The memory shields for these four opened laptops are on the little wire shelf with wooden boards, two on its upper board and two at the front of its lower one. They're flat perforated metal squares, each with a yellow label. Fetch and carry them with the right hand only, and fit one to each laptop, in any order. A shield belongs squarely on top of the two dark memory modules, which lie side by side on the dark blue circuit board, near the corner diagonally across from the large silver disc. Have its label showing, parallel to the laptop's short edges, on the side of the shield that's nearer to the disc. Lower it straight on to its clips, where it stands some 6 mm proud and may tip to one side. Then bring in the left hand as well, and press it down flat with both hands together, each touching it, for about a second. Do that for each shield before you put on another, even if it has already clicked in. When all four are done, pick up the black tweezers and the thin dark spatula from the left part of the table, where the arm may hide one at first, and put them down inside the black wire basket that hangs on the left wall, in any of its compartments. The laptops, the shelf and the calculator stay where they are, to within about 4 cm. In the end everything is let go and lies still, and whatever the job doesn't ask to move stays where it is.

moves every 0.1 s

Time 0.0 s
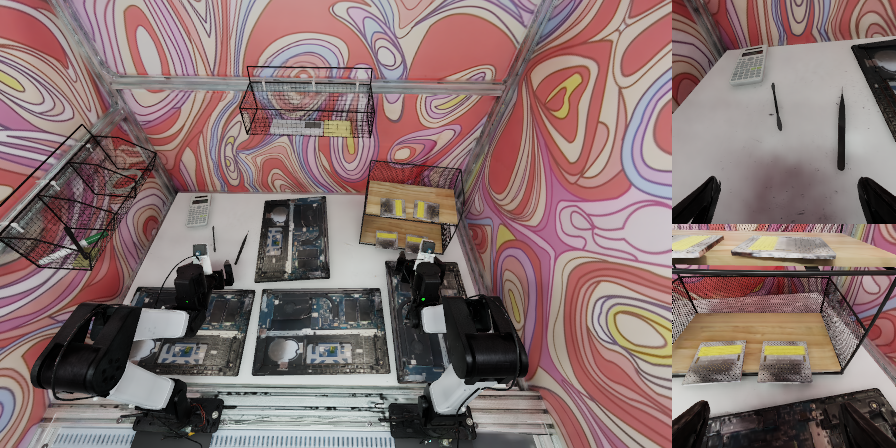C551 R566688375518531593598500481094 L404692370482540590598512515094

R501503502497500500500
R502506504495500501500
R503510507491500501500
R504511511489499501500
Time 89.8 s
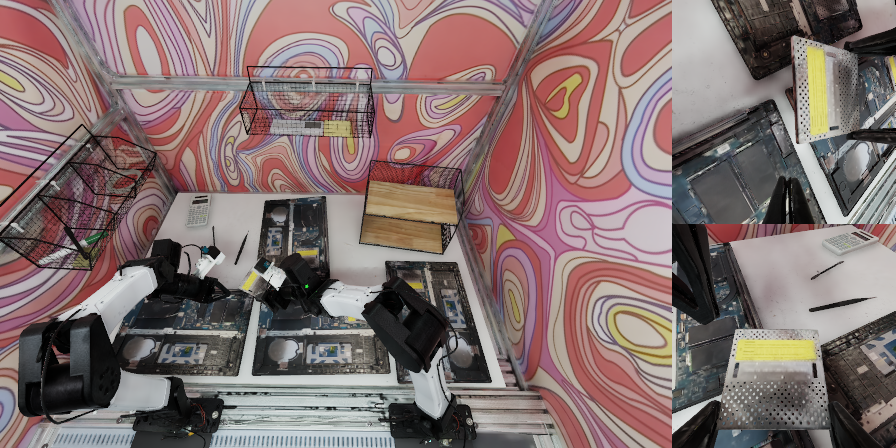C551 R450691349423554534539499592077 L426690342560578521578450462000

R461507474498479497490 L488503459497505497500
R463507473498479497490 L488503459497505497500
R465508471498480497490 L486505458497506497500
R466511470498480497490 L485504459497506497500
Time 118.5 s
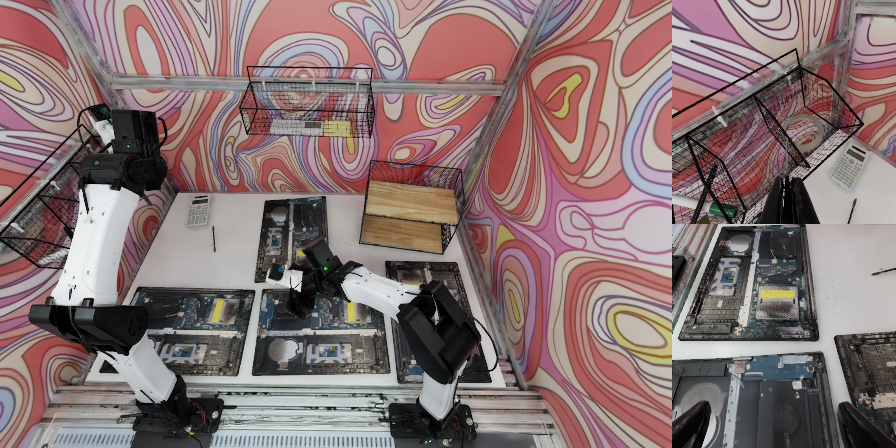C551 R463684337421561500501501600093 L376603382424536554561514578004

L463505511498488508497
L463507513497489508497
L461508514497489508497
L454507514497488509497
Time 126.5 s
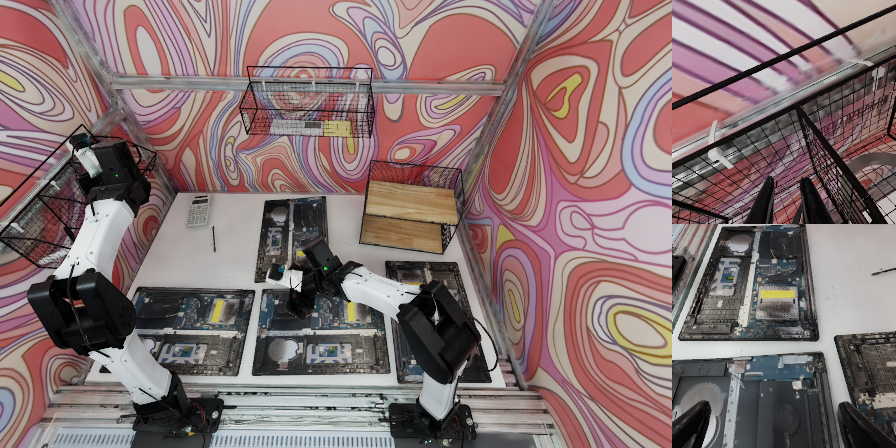C551 R463684337421561500501501600093 L343622385408522533538525589016

L509469498
L515472497
L523480495
L529483492
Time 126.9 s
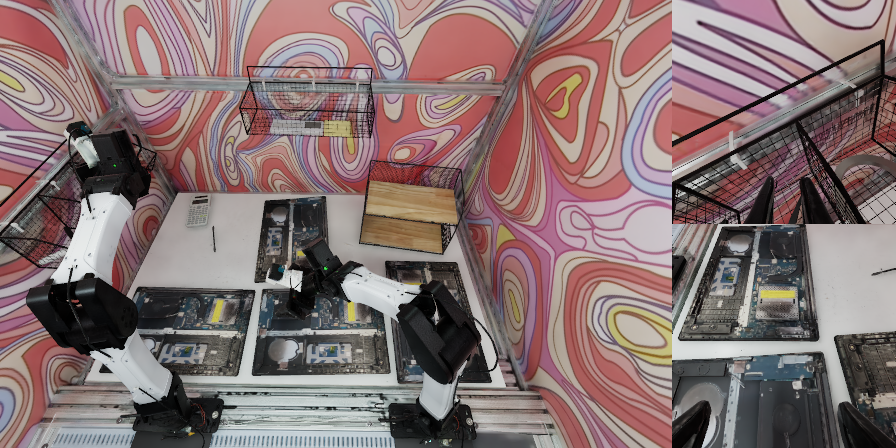C551 R463684337421561500501501600093 L349615385409522535540525588016

L534484489501498499500
L536482486503497499500
L535483486505498499500
L533486487505498498500
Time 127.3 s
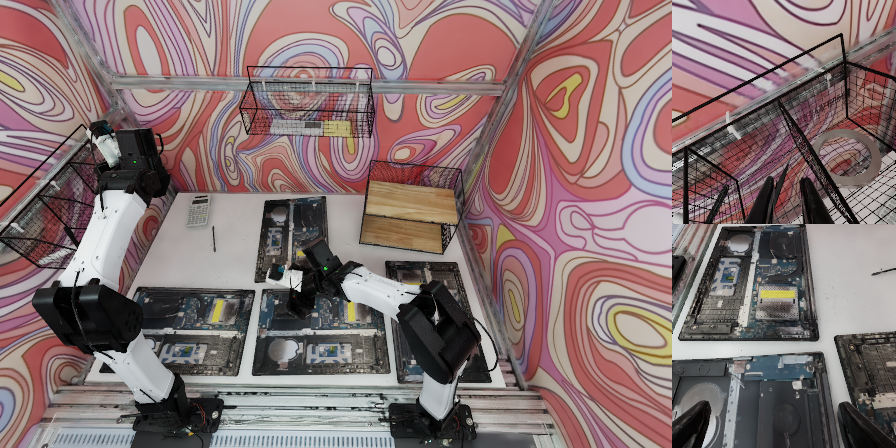C551 R463684337421561500501501600093 L362614384411525537543526586016

L532494493505499496500
L532501499504501495500
L532509503503502494500
L530517507501503493500
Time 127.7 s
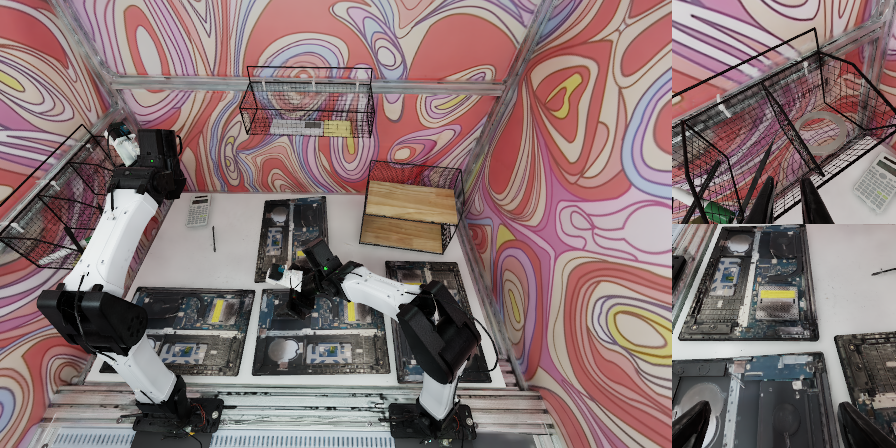C551 R463684337421561500501501600093 L373615384414530542549522584016

L528522511501504492500
L527527515501506491500
L525534519499507490500
L523540521498508489500
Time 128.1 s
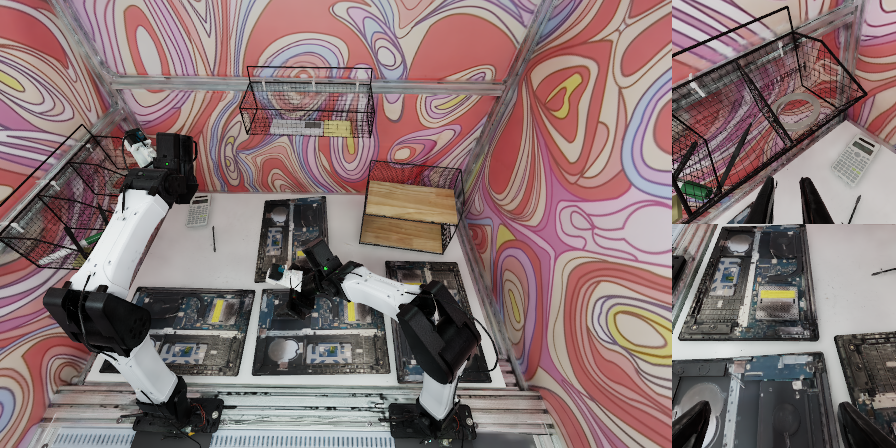C551 R463684337421561500501501600093 L382621385420536548556517581016

L521544521496509489520
L519547522496509489520
L517547523496510489510
L516545525498510488500
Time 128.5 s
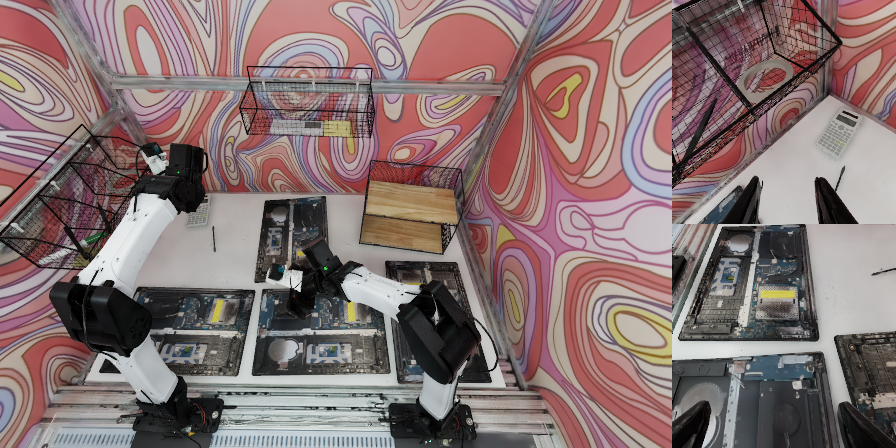C551 R463684337421561500501501600093 L387634388429548552565517574035

L514545526499511488500
L512544526499511488500
L509545526498511489500
L505543526498511489500
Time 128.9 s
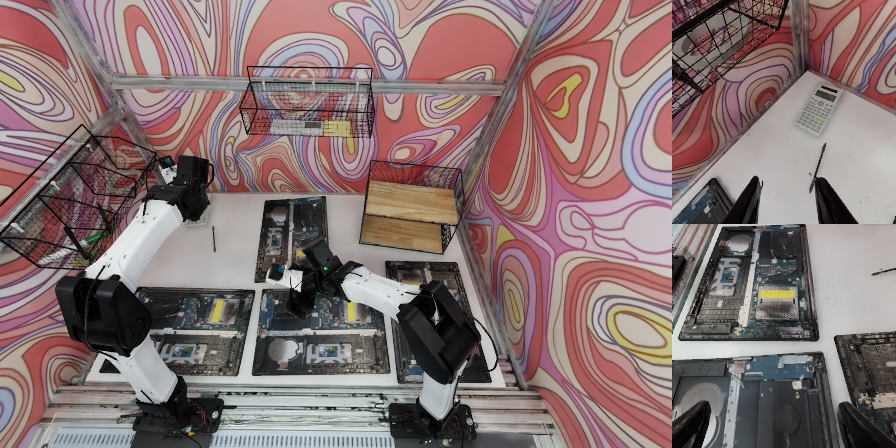C551 R463684337421561500501501600093 L391647392441558556574512566035

L503545527497511490500
L503548527496512490500
L502548527495512490500
L502548526494513490500
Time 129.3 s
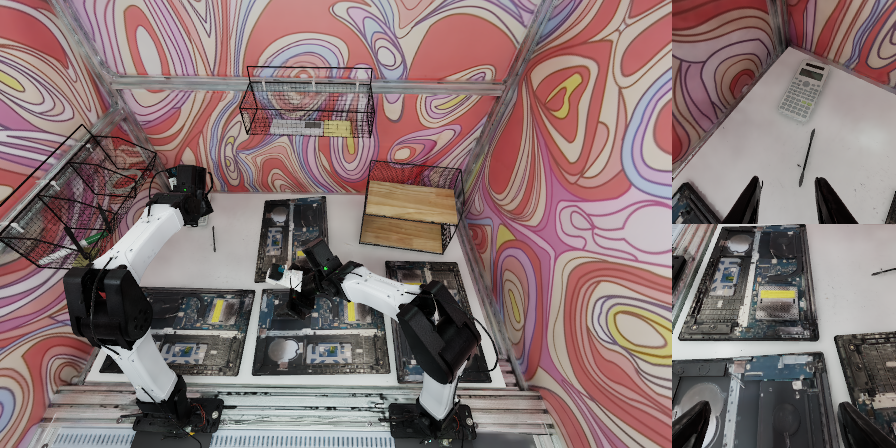C551 R463684337421561500501501600093 L391660396452567557581508559035

L501545525494513491500
L501545523494513492500
L501546523493513492500
L501548523493513492500
